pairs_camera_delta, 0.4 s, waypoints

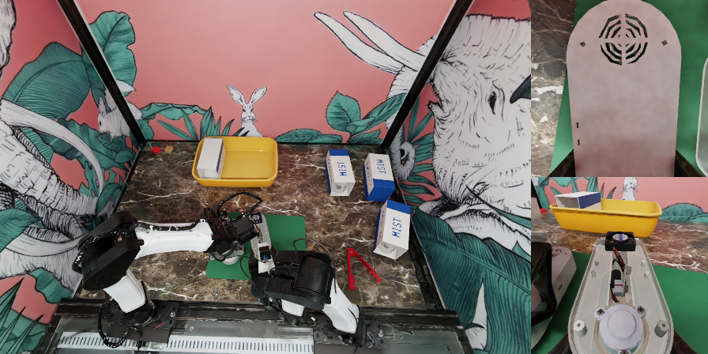R -12 249 860, -19 -64 75, 98 -16 12, 61. L -126 247 871, -4 34 94, 98 -15 9, 70. Camera 878, 0 -60 -80

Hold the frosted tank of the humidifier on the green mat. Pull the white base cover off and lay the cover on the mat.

R: position x=+2 y=+1 z=+2 rotation rx=-0.2 ry=+1.0 rz=-0.5 grip=-41 | L: position x=-3 y=+5 z=+6 rotation rx=-0.9 ry=-1.1 rz=+0.8 grip=-41
